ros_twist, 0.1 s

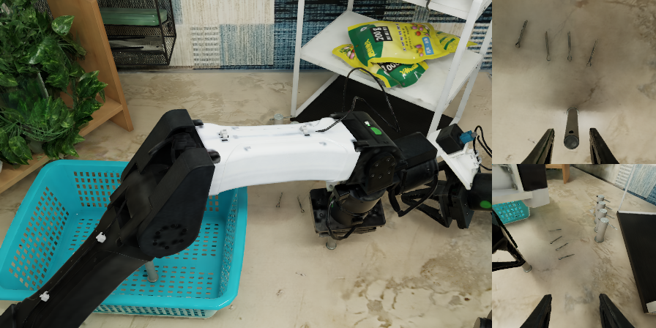R 291 -256 100, 45 79 -42, 86 -50 -1, 49. L 243 -126 64, 34 5 -94, 13 -99 0, 38. Camera -244 0 713, 69 2 -72, 2 -100 -2

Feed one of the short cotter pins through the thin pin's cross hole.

right_twist: {linear: {x: 0.000, y: 0.000, z: 0.000}, angular: {x: 0.00, y: 0.00, z: 0.00}}
right_gripper: {position: 0.050}
left_twist: {linear: {x: 0.089, y: 0.041, z: 0.126}, angular: {x: -0.35, y: 0.16, z: 0.05}}
left_gripper: {position: 0.022}
